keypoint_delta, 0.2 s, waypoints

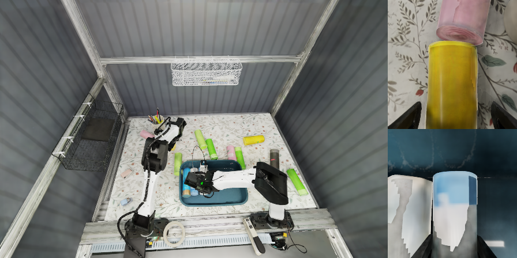R 55 876 343, -1 87 50, 100 -1 3, 49. L -179 883 594, -47 87 18, 33 -1 94, 75. Camera 908, 0 77 63, 100 0 0

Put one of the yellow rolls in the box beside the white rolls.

R501493500493499500502500500 L500500500487500463513499538
